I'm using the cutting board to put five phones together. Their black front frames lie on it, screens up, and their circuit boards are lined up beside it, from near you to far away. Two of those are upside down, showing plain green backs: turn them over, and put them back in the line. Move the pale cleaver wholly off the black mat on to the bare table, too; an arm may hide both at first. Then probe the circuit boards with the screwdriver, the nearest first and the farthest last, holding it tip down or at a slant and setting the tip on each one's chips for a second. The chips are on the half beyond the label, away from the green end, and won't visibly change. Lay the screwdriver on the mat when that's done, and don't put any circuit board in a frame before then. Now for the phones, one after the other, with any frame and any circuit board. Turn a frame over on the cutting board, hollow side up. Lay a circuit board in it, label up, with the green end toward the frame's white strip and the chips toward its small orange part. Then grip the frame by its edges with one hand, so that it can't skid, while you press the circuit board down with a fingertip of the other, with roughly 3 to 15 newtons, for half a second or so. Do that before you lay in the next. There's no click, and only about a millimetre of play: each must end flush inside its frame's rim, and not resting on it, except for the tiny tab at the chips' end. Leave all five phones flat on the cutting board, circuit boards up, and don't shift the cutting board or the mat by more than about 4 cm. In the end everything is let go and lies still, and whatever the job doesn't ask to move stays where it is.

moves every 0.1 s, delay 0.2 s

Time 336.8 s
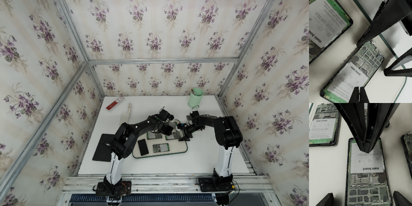C549 R542720362425565490488502599076 L529713362555584505571457444000

R500501502501500500495
R500501501500500500495
R500500501500500500492
R500500501500500500492
R500499501500500500492
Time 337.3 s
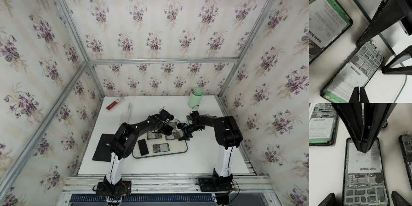C549 R542721363425565490488501599071 L529713362555584505571457444000

R500499501500500500492
R500499501500500500492
R500499501500500500492
R500499501500500500492
R500499501500500500495
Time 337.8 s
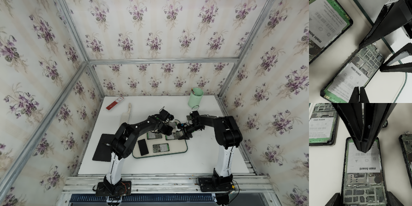C549 R542721363425565490488501599057 L529713362555584505571457444000

R500499501500500500495
R500499501500500500506
hold
hold
hold
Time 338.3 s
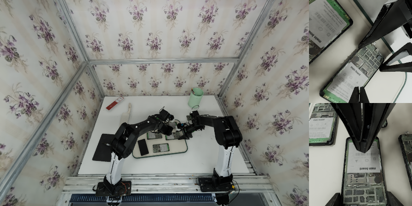C549 R542721363425565490488501599057 L529713362555584505571457444000

hold
L501506500
L501510500
L501515500
L500519500
L500520499
L500518500
L500514500
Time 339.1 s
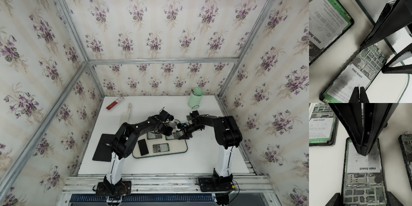C549 R542721363425565490488501599057 L529716362555584505571457444000

L500513500
L499514498
L499513498
L499511498
L500508499
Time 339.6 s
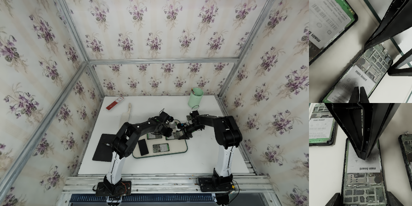C549 R542721363425565490488501599057 L529719362555583506571457444000

L500507500
L499507499
L499507499
L498506498
L498506498
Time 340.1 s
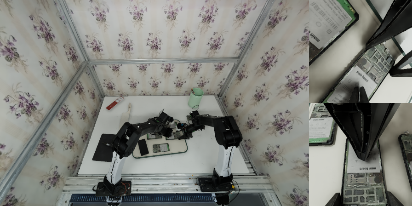C549 R542721363425565490488501599057 L529719362556583506570457444000

L498506498
L498506498
L497506498
L497506498
L497506498
L497505498
L497505498
L497505498
L498505498
L498505498
L498505498
L498491498
L497478498
L495467498
L493455499
R500500500500500500520 L488444499501498501540
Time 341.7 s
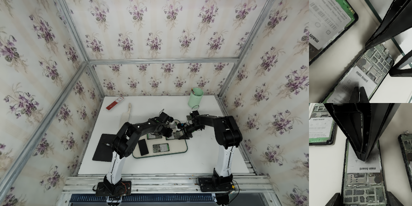C549 R542721363425565490488501599057 L529719362555583505571457444000

R500500500500500500520 L484431501503496500540
R500500500500500500512 L486431503505496499540
R500498500 L479438503504490500539
R500496500 L473447501502485503531
R500481499 L467456498500482506512
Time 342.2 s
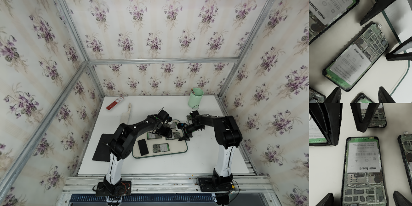C549 R542720363425565490488501599076 L524712358548588501575459448057

R500467499 L463464495499480507500
R501463499 L469470496500483506500
R499460496501502501500 L465474494499481507500
R497464490499504501500 L463473494499480507500
R492465480498510502500 L460473493499478508500
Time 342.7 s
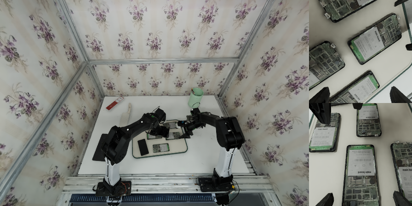C549 R541711365424565492488499599076 L512707355535593504589468468078

R488465474497515504500 L460472494500478508500
R487473475497514504500 L469473496501482506500
R485472482499516505500 L470475496501483505500
R484473486500518506500 L469477495501483506500
R485474484499518505500 L470477495501484505500
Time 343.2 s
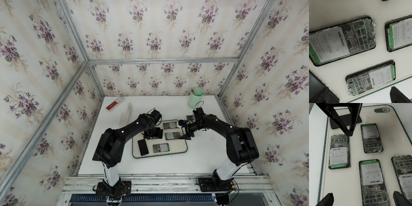C549 R538697356421562502502499600076 L499707351521598503597479490078

R485470486501520505500 L467476494501482506500
R486469489501522505500 L465477493500481507500
R490478493500520503500 L470478495501484506500
R493485501500517502500 L471484495501485506500
R497493508500514501500 L474489495501486505500
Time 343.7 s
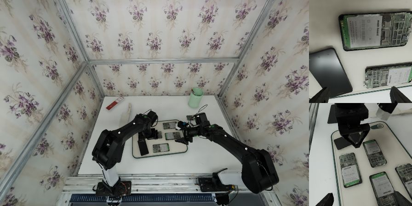C549 R532685345418555515519501598076 L488707348510600500599490511078

R499499507500511500500 L475492495502487505500
R500499506502509500500 L479490498503488504500
R500498506504507500500 L485489501504491502500
R500499507504505500500 L490488504505493500500
R500500507504504499500 L493488505506495499500
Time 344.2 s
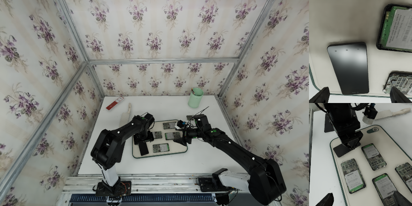C549 R531683344419555521528504596076 L480712344500600495597501524078

R500500507504504499500 L495488506507496499500
R500500507505503499500 L496488507507496498500
R500500506504503500500 L496488508507496498500
R500499505503502500500 L497488509507496498500
R500498503 L498485510507497498500
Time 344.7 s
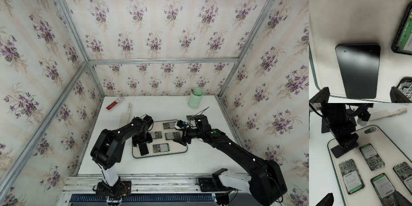C549 R531683345420555524531503595076 L477715342498600494596503527078

R500498501 L499484510507497498500
L499483510507498498500
L499483509506498498500
L499483508506498498500
L499483508506498498500
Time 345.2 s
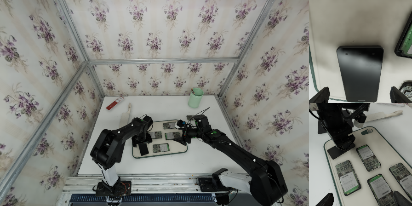C549 R531682346421554527532500595076 L477716343498600495596503528078

L499483508506499498500
L500485506505499498500
L501490504503500499500
L501496502
L501498502
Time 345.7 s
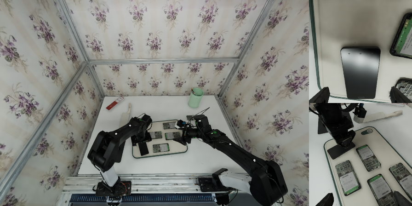C549 R531682346421554527532500595076 L476712344500600500595500530078

hold
hold
hold
L500502499
hold
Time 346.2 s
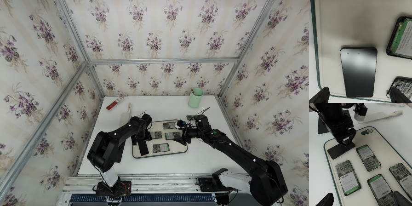C549 R531682346421555527532500595076 L477711345500600500595500530078

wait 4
L500510500
L500517500
L500522500
L499523499
L500521499
L500517500
L500516500
L500515500
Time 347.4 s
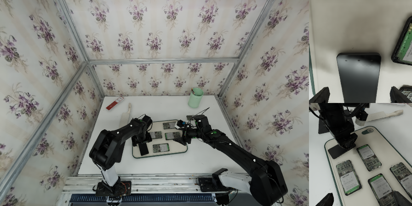C549 R531683346421555526532501595076 L477717345500600500595500530078

L499515499
L499516498
L499513498
L499510498
L499507498
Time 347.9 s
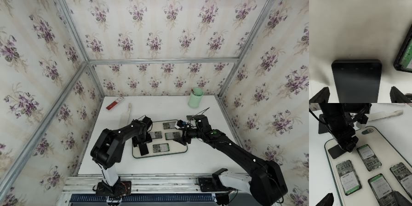C549 R531683346421555526532501595076 L477720346500600500595500530078

L498507498
L498507497
L498505497
L499503498499500500495
L500501500500500500495
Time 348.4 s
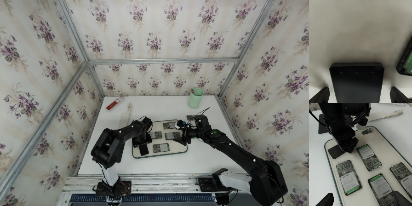C549 R531683346421555526532501595076 L477722345500600500595500530078

L500501500500500500492
L500501500500500500492
L500501500500500500492
L500501499500500500492
L500501499499500500492
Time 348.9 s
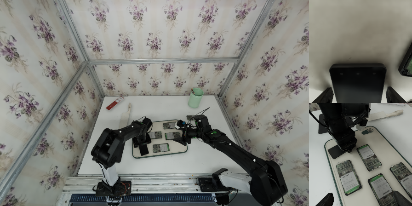C549 R531683346421555526532501595076 L477722345500600500595500530066

L500501499499500500492
L500501499499500500492
L500501499499500500492
L500501499499500500495
L500501499499500500495
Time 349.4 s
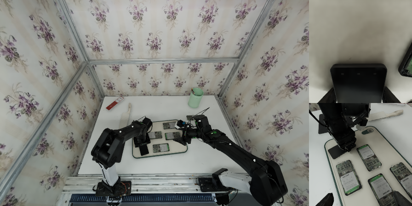C549 R531683346421555526532501595076 L477722345500600501595500530057

L500501499499500500506
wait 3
R499500500503499500500 L500490499
R499501499505498501500 L499480499
R498501498511495501500 L500466499
R496497498518493502500 L501452501501500499500
R495492499518493503500 L502454503503500498500
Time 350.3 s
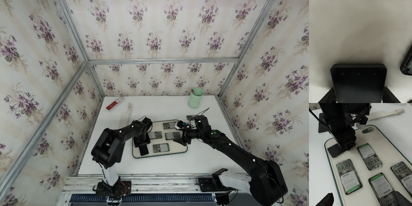C549 R531685345421555526531500595076 L476721344498600498595502530057

R494489499522491504500 L505460501504501493500
R493488500526490504500 L508468498505503488500
R493491498529488504500 L514472498506505482500
R492490497531487505500 L520473499507507477500
R492488498532487505500 L525474499508508473500
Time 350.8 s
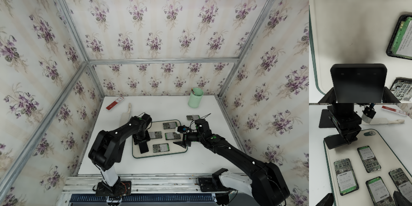C549 R531686343418549528523484596076 L477712345504600498596497529057

R492486498533487505500 L528474502509509471500
R492484498534487506500 L530473503510509469500
R492484498534487506500 L532471504511510468500
R492485497534487506500 L533470504512510468500
R492486498533487505500 L534469504512510468500
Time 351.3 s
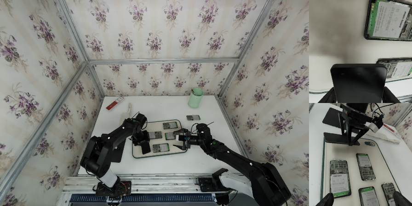C549 R529688341412538529510456589076 L483708342531595499593471523057

R492489498532487505500 L534467505513510467500
R493490498532488505500 L533466505513510467500
R494491497532488505500 L533464505514510466500
R495490496533488505500 L533463505514510466500
R495489497533488505500 L533461505515510466500
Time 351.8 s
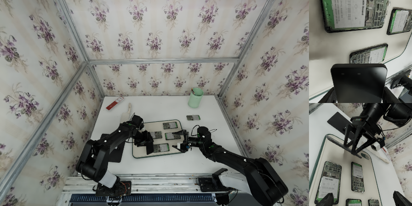C549 R527688339406525524499430571076 L491705341559581499580442515057

R495489496533488505500 L533459505515511465500
R496490496532489505500 L532458505515510465500
R497491496532489505500 L531457504515510465500
R497492496532489505500 L530459503514510465500
R497493497532490505500 L529459503513510465500
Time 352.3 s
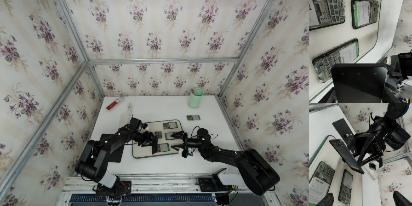C549 R524687336402515515493410544076 L500700341582557498557418504057

R499493498525493504500 L523463503512509473500
R500494498523494504500 L521462502512509474500
R500494499521494504500 L520461502513508476500
R500497500519495503500 L519465498512508477500
R500497501515497502500 L516468497511508481500
